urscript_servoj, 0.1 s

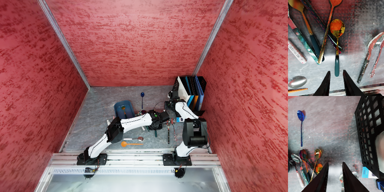R joints 2 93 66 -34 -7 7, 396 -269 123, 48 12 -87, -1 -99 -14, 31. L joints -66 139 127 -68 -7 -70, 225 -157 65, 18 -10 -98, 6 -99 12, 27. Camera -131 -58 901, 64 -1 -77, 0 -100 1
servoj([0.0345, 1.6178, 1.1465, -0.5878, -0.1198, 0.1175]) # right
rq_move(166) # right
servoj([-1.1463, 2.4304, 2.2110, -1.1801, -0.1218, -1.2206]) # left
rq_move(178) # left

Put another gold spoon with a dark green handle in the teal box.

servoj([0.0345, 1.6178, 1.1464, -0.5892, -0.1198, 0.1175]) # right
rq_move(168) # right
servoj([-1.1461, 2.4569, 2.2133, -1.1656, -0.1217, -1.2150]) # left
